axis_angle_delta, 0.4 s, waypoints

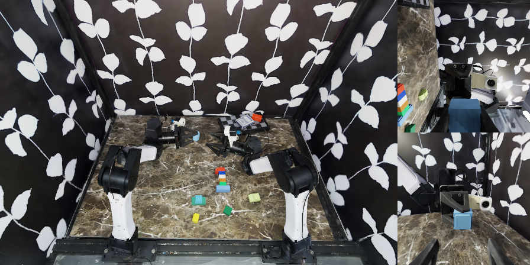R 403 -7 213, 25 95 16, 97 -25 -2, 59. L 420 63 215, 10 -100 0, 2 0 100, 31. Camera -125 52 898, 64 -1 -77, 0 -100 1

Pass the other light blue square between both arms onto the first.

right position: 1.3 6.0 0.3; rotation: 0.39 0.75 -0.54 0.6; gripper: 6.0
left position: -0.1 0.0 -0.1; rotation: -0.33 0.87 -0.36 0.2; gripper: 0.0
